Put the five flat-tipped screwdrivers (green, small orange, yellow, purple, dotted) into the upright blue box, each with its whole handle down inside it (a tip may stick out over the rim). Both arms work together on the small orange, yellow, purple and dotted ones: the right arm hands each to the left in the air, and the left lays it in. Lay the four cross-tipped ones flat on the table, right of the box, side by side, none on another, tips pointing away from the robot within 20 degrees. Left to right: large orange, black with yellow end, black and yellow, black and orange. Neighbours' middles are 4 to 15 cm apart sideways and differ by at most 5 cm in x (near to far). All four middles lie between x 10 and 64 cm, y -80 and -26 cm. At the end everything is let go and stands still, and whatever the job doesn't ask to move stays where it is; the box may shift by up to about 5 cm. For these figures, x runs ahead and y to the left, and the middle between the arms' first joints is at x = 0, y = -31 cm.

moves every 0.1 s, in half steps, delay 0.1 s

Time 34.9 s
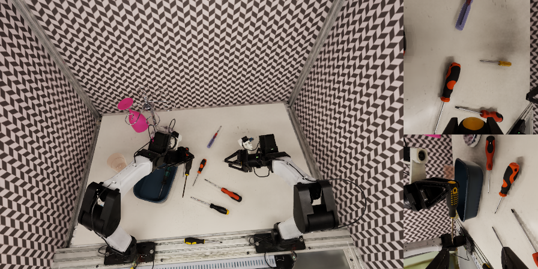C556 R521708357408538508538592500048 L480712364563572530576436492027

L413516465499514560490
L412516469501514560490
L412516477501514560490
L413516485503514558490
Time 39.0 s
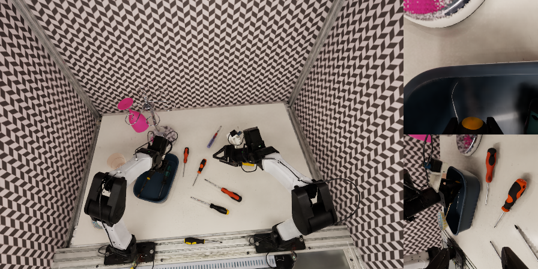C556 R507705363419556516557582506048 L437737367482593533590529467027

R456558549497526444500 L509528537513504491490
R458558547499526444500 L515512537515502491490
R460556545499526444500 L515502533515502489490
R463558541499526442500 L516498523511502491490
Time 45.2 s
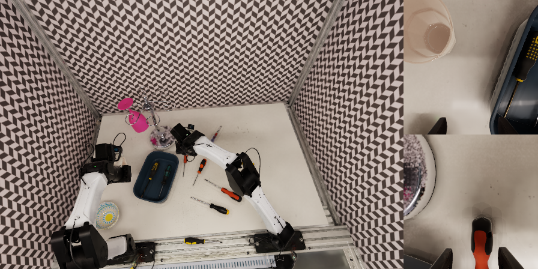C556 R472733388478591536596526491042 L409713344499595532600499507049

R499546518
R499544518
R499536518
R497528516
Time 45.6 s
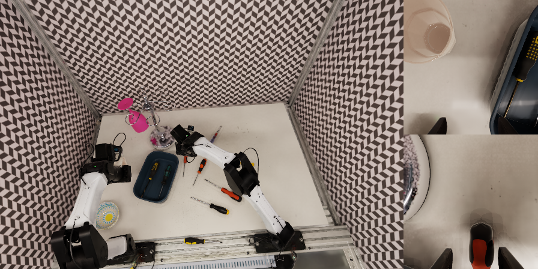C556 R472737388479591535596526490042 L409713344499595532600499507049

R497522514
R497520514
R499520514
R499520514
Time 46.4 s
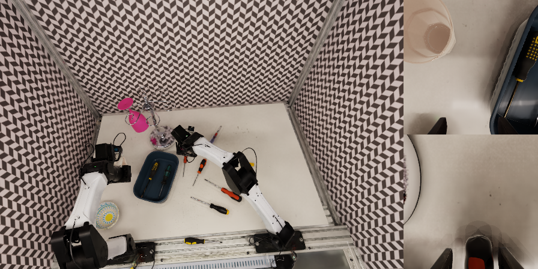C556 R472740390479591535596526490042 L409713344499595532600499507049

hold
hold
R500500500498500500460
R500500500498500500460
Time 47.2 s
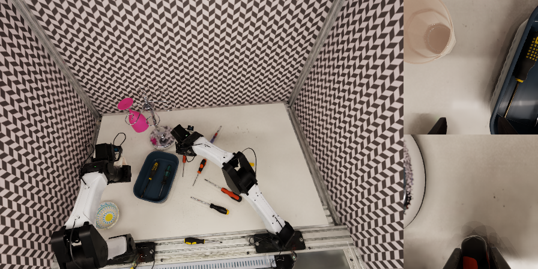C556 R471740391479591535596526490024 L409713344499595532600499507049

R502470498 L549500512498500474493
R508446497501498508490 L573498518495500461495
R514432495503498516490 L586492523496500454500
R527428486501494532490 L597488522496500450500
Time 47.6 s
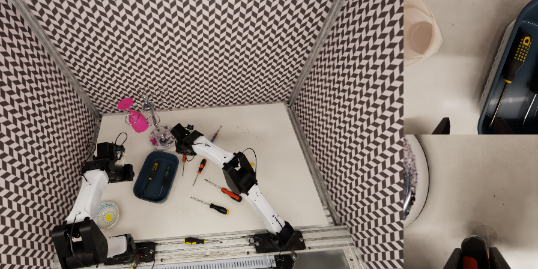C556 R473739389479592532596525490024 L416715346511595530599486507043

R527402490508494549490 L601488518496500448500
R520386498515492563490 L603488516494500447500
R510382505518490572490 L603484520496502446500
R504392502518488574490 L600482526498502446500
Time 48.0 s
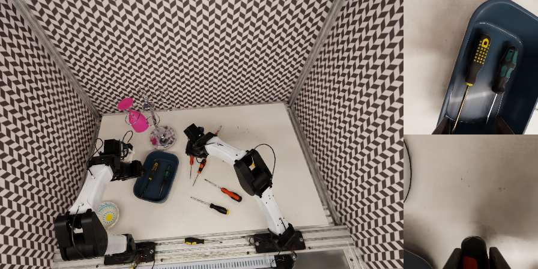C556 R482735385466589529592539489024 L427715348531591527594466507043

R504402498516486574490 L600480528498502446500
R507406493514484571490 L602478528498502446500
R509400491514484573490 L602478528500504446500
R509394487516486574490 L602478526501504444500
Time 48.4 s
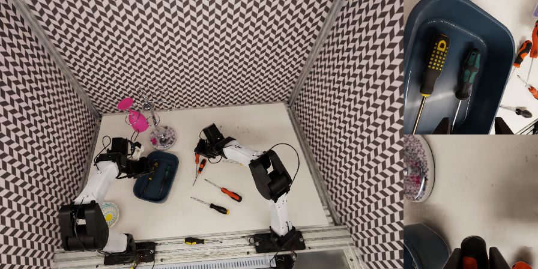C556 R490729384439574528575566491024 L442714352554580525581443508043

R511390485516486576490 L600480524501504444500
R511390483514484573490 L601486520497506444500
R513390483514484571490 L601488516497508444500
R501404486514486555490 L601484518497508444500
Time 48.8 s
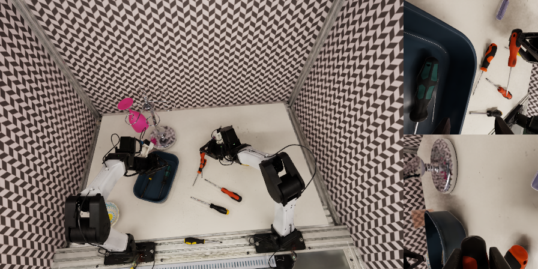C556 R495724382419553527552585491024 L455713356572565524565425507043

R491414487515488537490 L601482518499508444500
R483424491516490525490 L599478520501508444500
R485434489515490517490 L595478522501510444500
R489444489513492513490 L569476516501508458500
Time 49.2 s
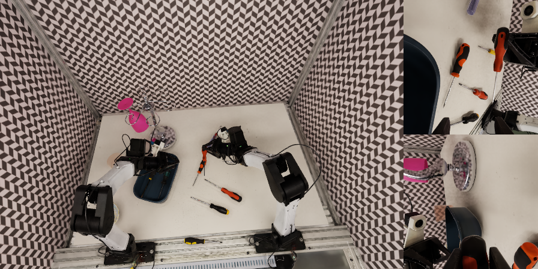C556 R496719382413542526542590493024 L469714359586546522546411507043

R491450489511494511490 L561472515503508462500
R493456491511496509490 L557472513505508464500
R495474494507498507490 L557478509505508466500
R496494496 L550484504502508472500
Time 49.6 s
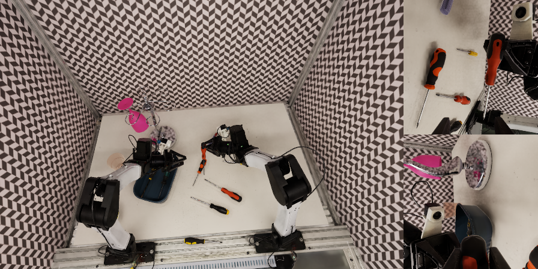C556 R495712382411536527537593500024 L477712362593532520531405506043

R498508498 L540480501504506474500
R498510498 L534478503506506478500
R498508500 L532482499504506480500
R500508500 L530486498503508482500
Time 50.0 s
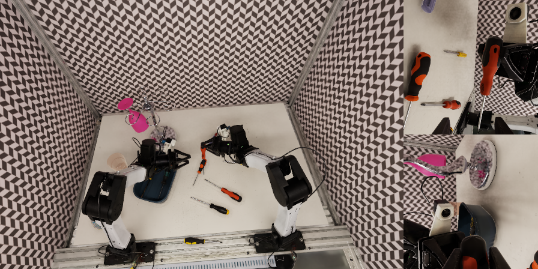C556 R495712381410536527537593500025 L481711364595522520522403505043

R500508500 L530488496501508484500
R502508502 L529490494501508484500
R502508502 L525490492501506488500
R502508502 L519490490503506490500
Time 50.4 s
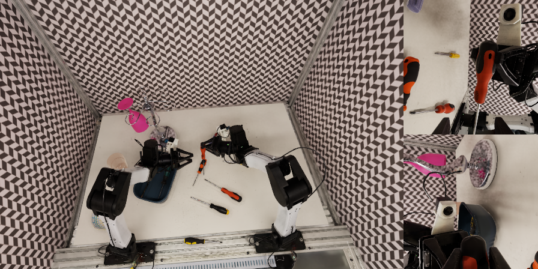C556 R495712381410536526537593500025 L484711365597516519516401504043

R502508502 L513492489502506494500
R502508502 L511496489502506496500
R502508502 L509500489
R502508500 L509502489
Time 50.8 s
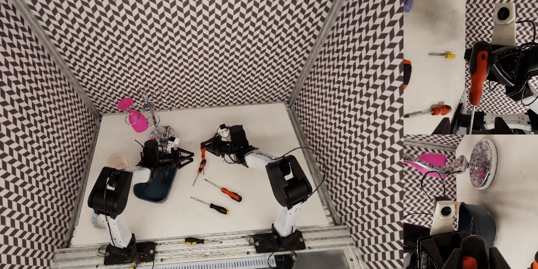C556 R495712381410536526537593500025 L484709365597514519514401503043

R502508500 L509502491
R502508500 L505502492
R500506502 L502502496
R500504502
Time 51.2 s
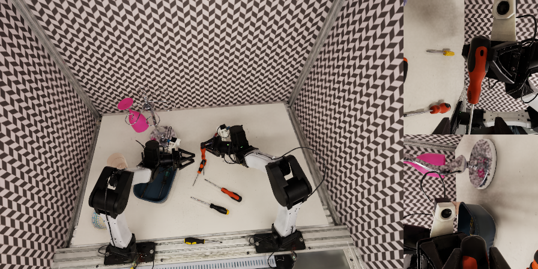C556 R495713381410536526537593499025 L485710364598514517513401503043

hold
hold
hold
L519502508
L535504511
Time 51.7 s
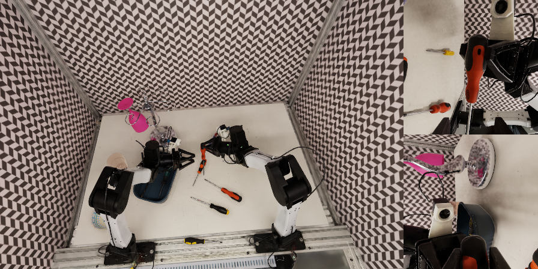C556 R495713381411536526537593499025 L486710363598514517513401503043

L541502515
L538494525
L530486531506492498500
L524484530506492498500
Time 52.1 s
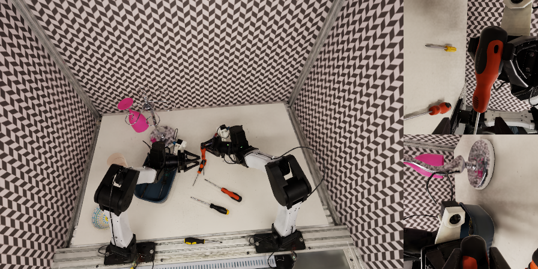C556 R495713381411536526537593499025 L492712363598514514514401505043

L522488526506492498500
L518486526506494500500
L518486526506494500500
L518486526506494500500
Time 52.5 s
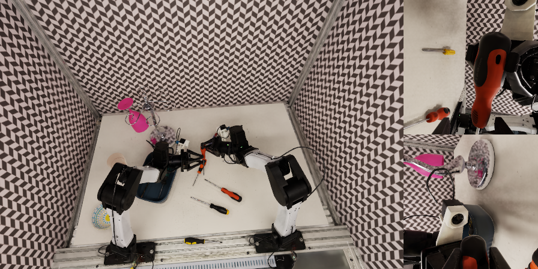C556 R495713381411536526537593499025 L495712364598514514514401504043

L518490522504494500500
L514494519502494500500
L509492519502494500500
L504488520504494498500
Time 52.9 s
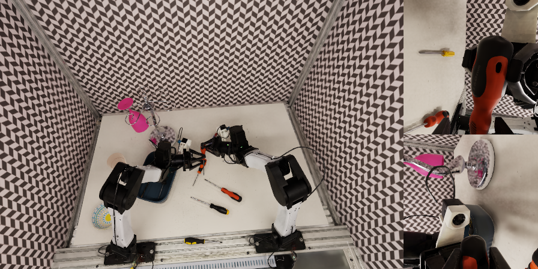C556 R495713381411536526537593499025 L497713364598515514514401505043

L502484520506494498500
L502484520506494498500
L502484520506494498500
L501486516506496498500
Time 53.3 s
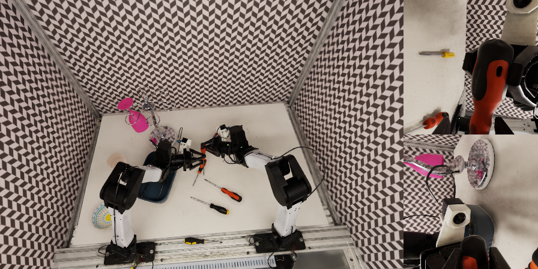C556 R495713381411536526538593499025 L498712366598514516514401505043

L501492510
L500498504
hold
L500502500500500502460
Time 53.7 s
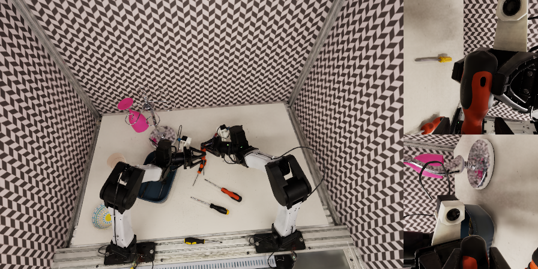C556 R495713381411536526538593499025 L498711367598514517513401503043

L500500500500500500460
L500500500500500500479
L500500500500500500483
L500500500500500500483
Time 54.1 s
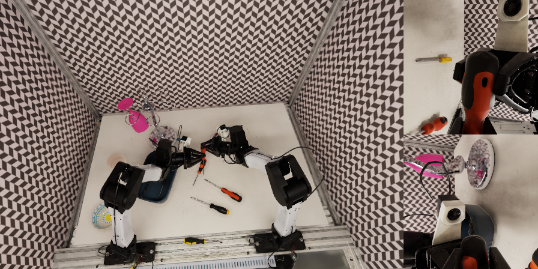C556 R495713381411536526537593499025 L498711367598514517513401503018

L500500500500500500483
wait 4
R500498500500500500519
R500498500500500500519
R500498500500500500516
hold
hold
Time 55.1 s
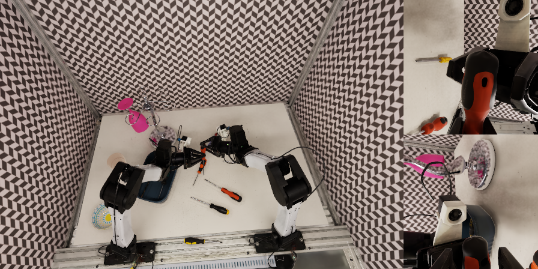C556 R495713381411536527537593499042 L498711367598514517513401503018

hold
R519496493
R535488489
R553488484500492494500 L484498497
R566486477501482488500 L468496493
R568494473500470480500 L447500484505506512490
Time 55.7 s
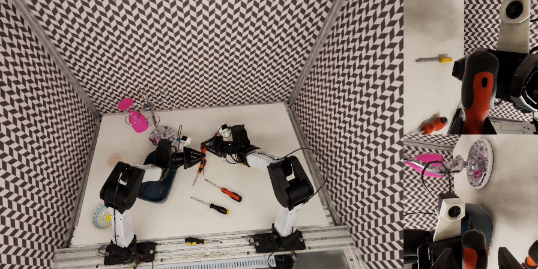C556 R498712381411538526539592499042 L498711367598514517513401503018

R560500473500458474500 L426502474512510523490
R555506466500450472500 L417502461519514536490
R556524458496448470500 L418500451523518542490
R558552449489448467500 L424510446522520546490
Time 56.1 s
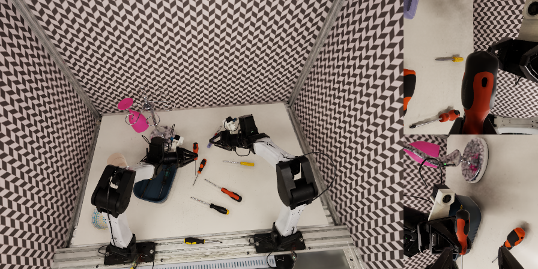C556 R507706383414550514551584516042 L486712366595526518527404495018

R561564441485448465500 L424516446520520550490
R563556441487448465500 L422522443516516553490
R565548445491450465500 L420522445514512555490
R568544449495452463500 L422518445511510557490
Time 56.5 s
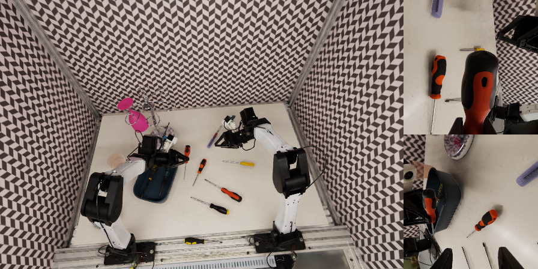C556 R514712381423564495560574530042 L476714362587546516548414484018

R570542452495452463500 L424516448511510557490
R572542454495454461500 L424512452507508557490
R572542456497454464500 L423510456505508559490
R574540458499454464500 L421510457503506558490
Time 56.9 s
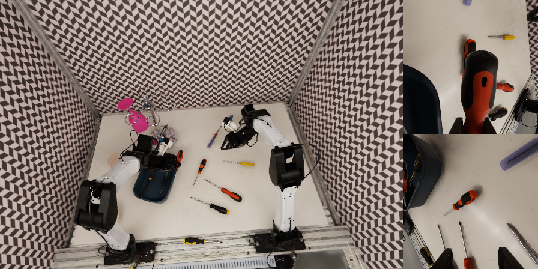C556 R521715379438577484563561549042 L466718357572567516569431477018

R576538460499456464500 L421508457501506560490
R575538464501456464500 L421508455497506560490
R575538466503458464500 L421506457495504560490
R575538468505458464500 L423504456493506560490
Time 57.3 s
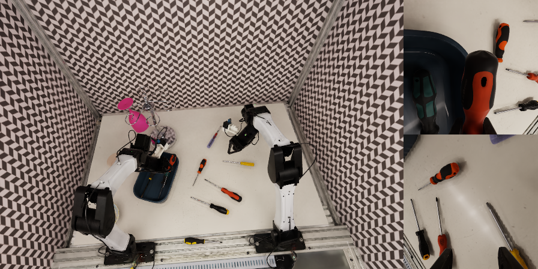C556 R529719377456587479559545567042 L456720354551584516585453475018

R575536470507458464500 L422504453491506559490
R577534468509458467500 L424502452491510559490
R575530468511458467500 L424500452489510559490
R575520472517456469500 L424498454487512557490
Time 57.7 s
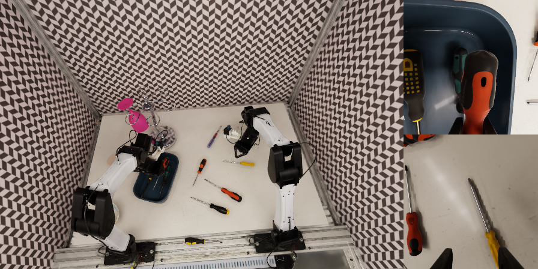C556 R538725375475594478550532581042 L446723350526596512594478473018

R572510482522458472500 L426496454488512553490
R553502484518470481500 L443494461489510539490
R551504486515472483500 L463496465490506525490
R547508488513474485500 L478492470493504515490
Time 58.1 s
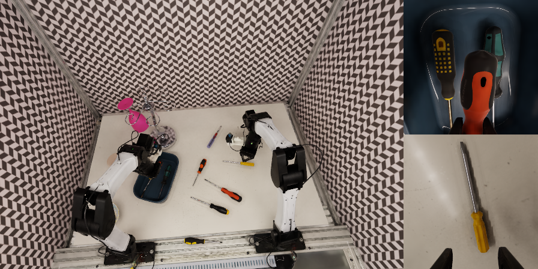C556 R545726374489599487536516592042 L439724348507599509595496469018

R550510482513476485500 L486492475493502509490
R539504485509484489500 L490490477494502505490
R535500487509486491500 L492490477494502503490
R533500489507488493500 L493490481
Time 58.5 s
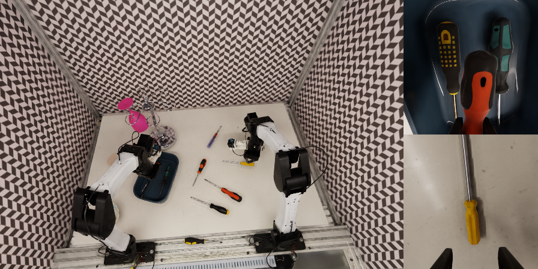C556 R549728374496600494526507596042 L438724347505600507595498468018

R534504481505488492500 L497490488
R534504481505488492500 L498492494
R534504481507488493500 L500494498
R532504481505490492500
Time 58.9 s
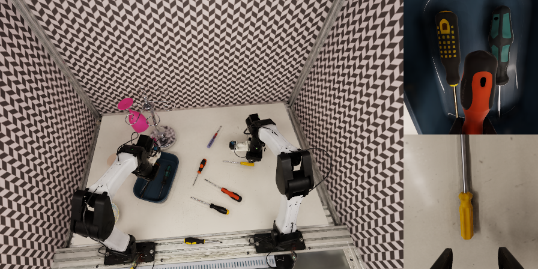C556 R552729374499600499519501598042 L437722345504600506595498468018

R526502482502494494500
R519500484
R516500481
R514500477494504498500
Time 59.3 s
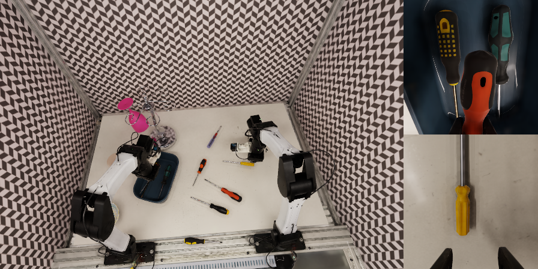C556 R553729374501600503516497599042 L437722345504600506595498468017

R514500475492504499500
R512500479492504499500
R509500483494502500500
R503500486
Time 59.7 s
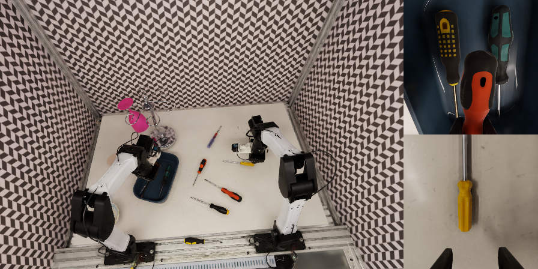C556 R555729373501600502517498599042 L437722345504600506595498468017

R501500490
hold
hold
hold
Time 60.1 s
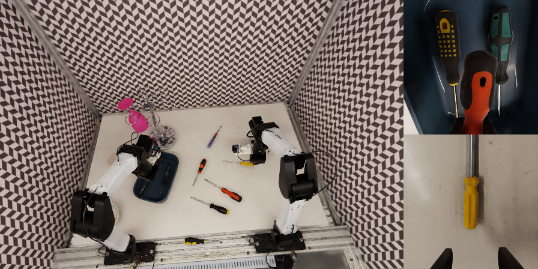C556 R555729371502600500517500599042 L437722345504600506595498468017

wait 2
R494512500500502500500 L504524504500496500490
R488526497500504500500 L505548508500494500490
R488542497 L507570509500492500490
R492550501502506500500 L506584500496490502490
R489550507504506500500 L504582498494490502490
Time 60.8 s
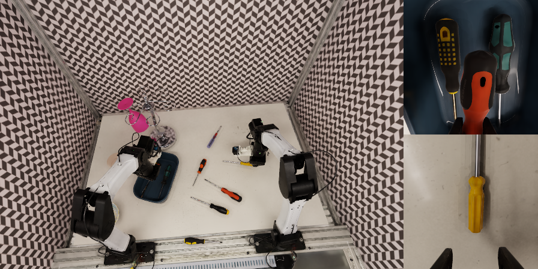C556 R556732369502600499519501598042 L438727346504600508595498470017

R489546511 L502570500494492502490
R489542511 L500560502496496502490
R491540511 L500554498
R491540507 L499552492494498502490
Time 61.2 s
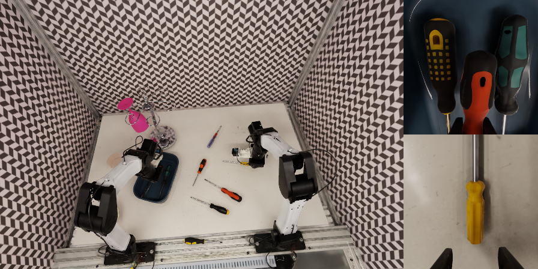C556 R555735370501600502520498598042 L439734348504600509596498471017

R492540503 L499548490494498502490
R492540501 L499546488494498502490
R492542501 L497546488492498501490
R492542501 L497548488492498501490
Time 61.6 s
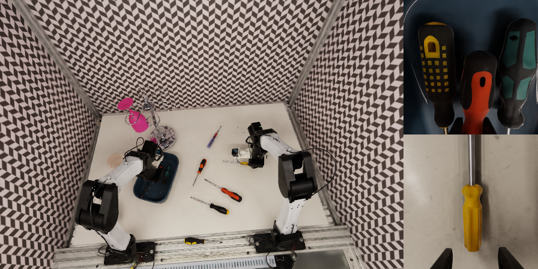C556 R555738371501600502520498598042 L439736349505599510596498471017

R492538499 L497544486490498501490
R492532499 L497538484492498503490
R492528499 L495532482492498503490
R492526499 L495530482492498501490
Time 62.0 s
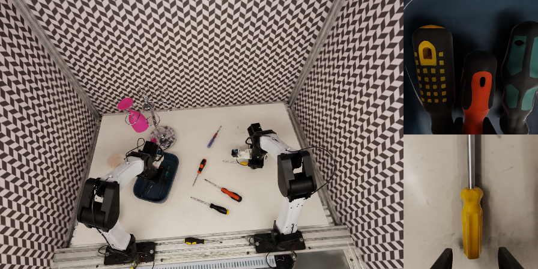C556 R555739371501600502520497598042 L439738349505599510596498472017

R492526499 L496528480490498501490
R492526497 L496528480490498501490
R494522498 L497524484492498501490
R498514500 L497516488494498502490
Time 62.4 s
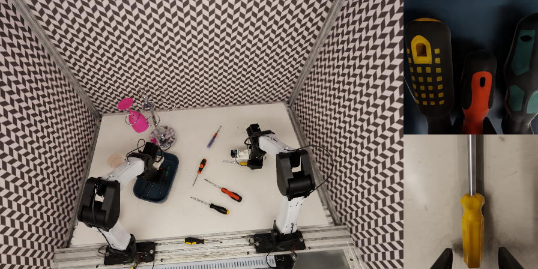C556 R554742371502600500520499598042 L439741348504600508596498472018

R500504502 L499510492
L499510492
L499510492
L499510492
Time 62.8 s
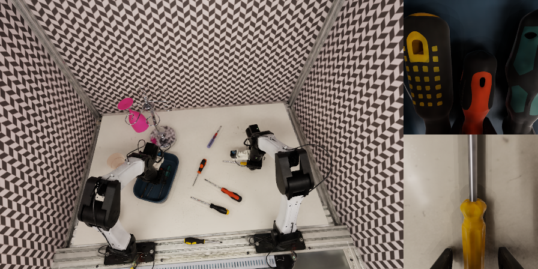C556 R554742371502600500521499598042 L439741348504600508596498472018

L498506498498500500490
L500502502500500500490
R500500500500500500460 L500502502500500500514
R500500500500500500460 L500502502500500500509
R500500500500500500480 L500502502500500500507
R500500500500500500484 L498500500
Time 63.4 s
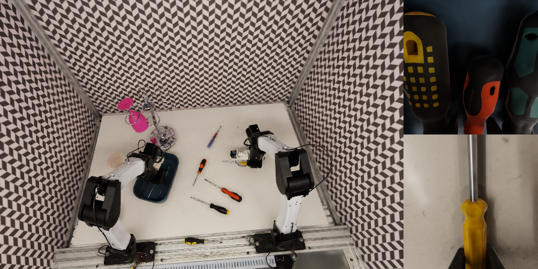C556 R554742371502600500521499598017 L439741348504600507596498472026

R502500500500500500484
R500500500500500500484
hold
R500484500 L500478500
R500468500 L498458498
R492448495494504502490 L500432498
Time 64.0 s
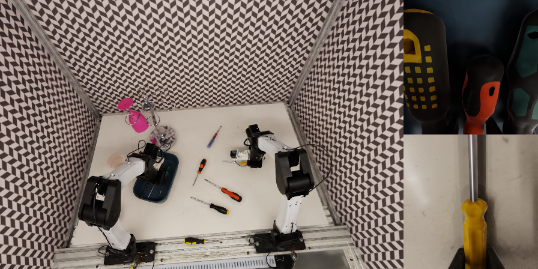C556 R554742370502600500521500598017 L439741347504600506596498472026

R485430493490510503490 L504406502
R471428486481520507490 L518396505503496486500
R460438473469530510490 L528400500500492476500
R453454458461536515490 L545418494493486461517
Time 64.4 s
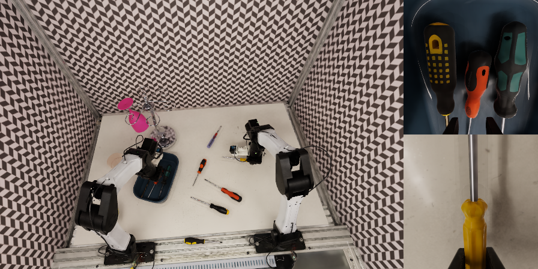C556 R552733372501600496527504596017 L440729349507599509596496473026

R448468450455540516490 L561430491490484453517
R447472441452542520490 L573440496490480445510
R442468445454542522490 L580444501493478443500
R438464449456542524490 L586446505495478439500
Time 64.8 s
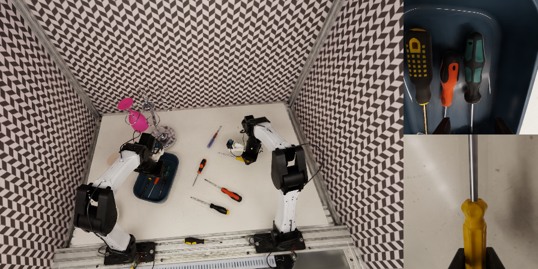C556 R545730368492597478543524587017 L449723348527596505595474483042

R436462453456544526490 L587444511499476440500
R433460454458544529490 L591442517503476438500
R433460454459544531490 L593442518505476436500
R431458456461542533490 L595448516505478436500
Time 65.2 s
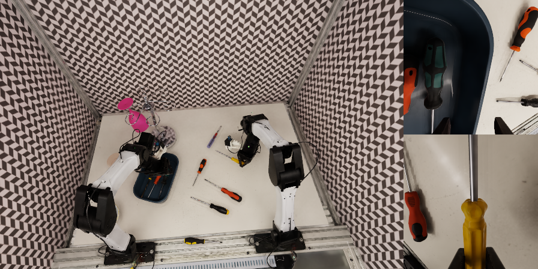C556 R538727363476590465556543571017 L459719350549587507587451496042

R431458460461542535490 L597448516507480436500
R431458460463542537490 L599448518511480437500
R431460460463544539490 L599446522513478435500
R431460458465544539490 L598444526517478435500
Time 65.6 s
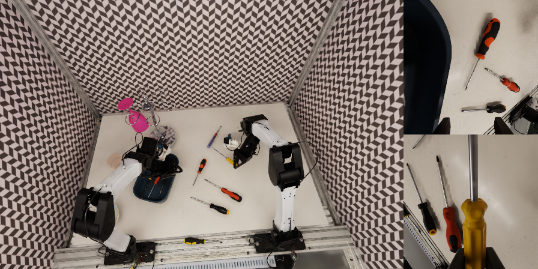C556 R530725358457580457561560551017 L471718349568572514572431508042

R431452466471544542490 L598442532519478435500
R428444476478544544490 L595438536521476434500
R427434484486544547490 L593432538525476434500
R442438495495534540490 L569430536524484448500
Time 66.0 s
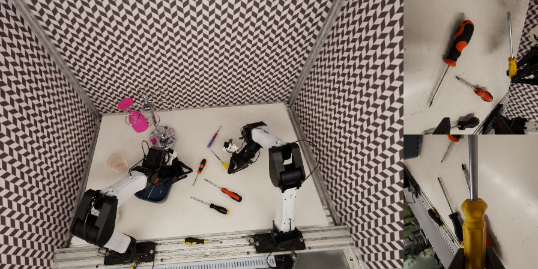C556 R523724351438565456560576527017 L483719350580554525552416515042

R446442498497530538490 L563428537526486452500
R450446502497528536490 L555438537524486458500
R454450496497526534490 L552454526521486460500
R460450501500522530490 L543460520519488467500
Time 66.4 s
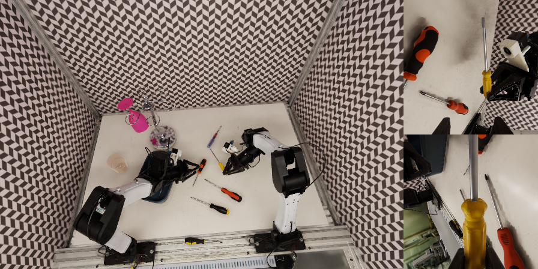C556 R518722349426555462554583515017 L491716352587537534535407513042

R464450503504520528490 L534454521518488471500
R467450505504518528490 L528450522520490474500
R470452502504516526490 L529456518520492476500
R470454504504514526490 L525466514516492477500
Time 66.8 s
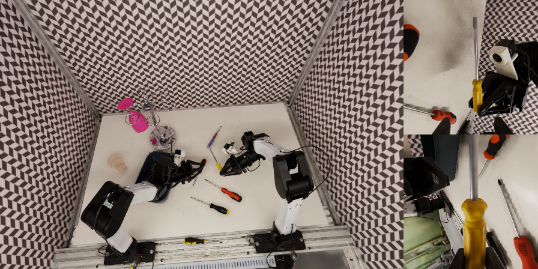C556 R514720348419549468549587509017 L495714354588527539525404511042

R472454502506512527490 L523468512516492479500
R472454502506512527490 L523466510516492479500
R476454504506510525490 L519464510515494483500
R481456507508506521490 L513466507515496487500
